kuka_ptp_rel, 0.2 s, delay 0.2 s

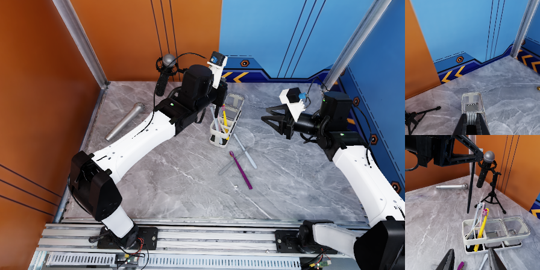R joints 3 71 57 -14 -54 -23, 333 -155 291, 48 83 -28, 86 -50 -1, 34. L joints -38 96 89 -11 -6 -3, 429 -6 340, 82 -49 -31, -51 -86 0, 8. Camera -98 44 849, 53 1 -85, 2 -100 0

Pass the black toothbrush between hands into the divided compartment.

R: PTP_REL {A1 0.00, A2 0.00, A3 0.00, A4 0.07, A5 0.00, A6 0.00}
R: GRIP(33.9)
L: PTP_REL {A1 -0.11, A2 -0.08, A3 -4.82, A4 4.47, A5 -0.56, A6 0.01}
L: GRIP(0.0)
